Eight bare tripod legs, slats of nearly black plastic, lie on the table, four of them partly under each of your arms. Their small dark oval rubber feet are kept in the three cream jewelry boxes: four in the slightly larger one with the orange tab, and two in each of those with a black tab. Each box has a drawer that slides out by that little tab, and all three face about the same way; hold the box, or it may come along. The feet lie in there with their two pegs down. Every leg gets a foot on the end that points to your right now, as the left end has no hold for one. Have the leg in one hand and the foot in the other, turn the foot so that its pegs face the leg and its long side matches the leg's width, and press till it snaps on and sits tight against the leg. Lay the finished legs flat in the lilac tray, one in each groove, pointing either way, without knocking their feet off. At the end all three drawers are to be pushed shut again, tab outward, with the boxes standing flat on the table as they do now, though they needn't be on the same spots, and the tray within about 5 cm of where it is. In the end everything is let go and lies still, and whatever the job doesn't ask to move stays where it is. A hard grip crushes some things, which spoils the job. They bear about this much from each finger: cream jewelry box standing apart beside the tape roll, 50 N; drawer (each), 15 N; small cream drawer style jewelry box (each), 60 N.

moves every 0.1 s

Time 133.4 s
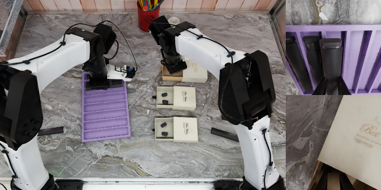C566 R529674362519595526528520406021 L462668331502600497511497401020

R505503505 L502511495
R505503504 L502510495
R504503502 L502510494
R504503502 L502510494
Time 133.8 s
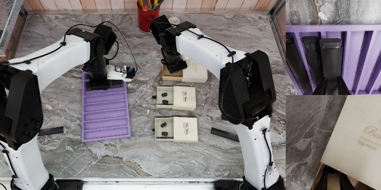C566 R529674363519595527528521406021 L461669330502600497511496401020

R504503501 L501508495
R504503501 L502505498
R504502501 L502501499
R504502501 L502500499
